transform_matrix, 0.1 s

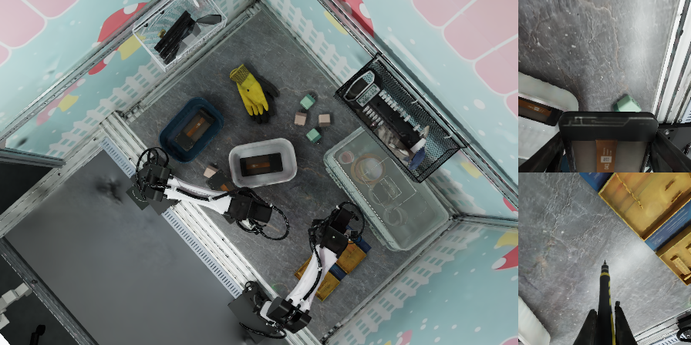R 326 -192 142, -3 0 -100, -63 -77 2, 15. L 164 61 147, -8 6 -100, -100 -1 8, 73. Camera 247 42 1517, 3 4 -100, 78 -62 0
right matrix: 0.774 -0.632 -0.025 0.326 -0.633 -0.774 -0.002 -0.192 -0.019 0.018 -1.000 0.142; gripper: 0.015
left matrix: 0.008 -0.997 -0.080 0.164 -0.998 -0.013 0.059 0.061 -0.060 0.079 -0.995 0.147; gripper: 0.073

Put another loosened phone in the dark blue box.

right matrix: 0.546 -0.837 -0.018 0.323 -0.837 -0.546 0.001 -0.194 -0.010 0.014 -1.000 0.152; gripper: 0.000
left matrix: 0.267 -0.964 -0.013 0.181 -0.964 -0.267 -0.013 0.094 0.009 0.016 -1.000 0.167; gripper: 0.032
